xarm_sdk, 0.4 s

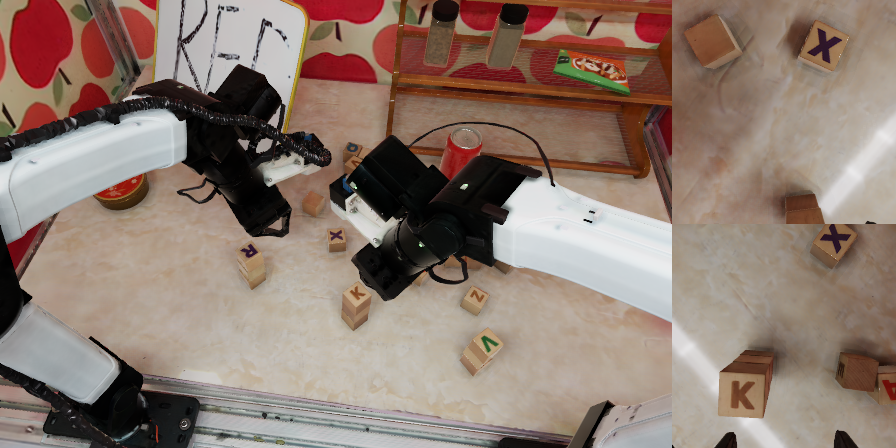R 198 -25 146, 25 28 -93, 77 -64 2, 45. L 282 142 126, 19 -23 -95, -78 -62 0, 59. Camera -118 -8 695, 57 7 -82, 12 -99 0
right.set_servo_cartesian([198.5, -24.6, 145.7, 179.0, -21.7, 50.7])
right.set_gripper_position(407)
left.set_servo_cartesian([281.6, 142.4, 126.4, -179.9, -17.4, -51.8])
left.set_gripper_position(528)

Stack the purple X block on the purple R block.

right.set_servo_cartesian([195.3, -97.3, 143.0, 179.2, -20.4, 58.9])
right.set_gripper_position(409)
left.set_servo_cartesian([304.6, 94.2, 118.6, -179.4, -20.1, -66.7])
left.set_gripper_position(537)
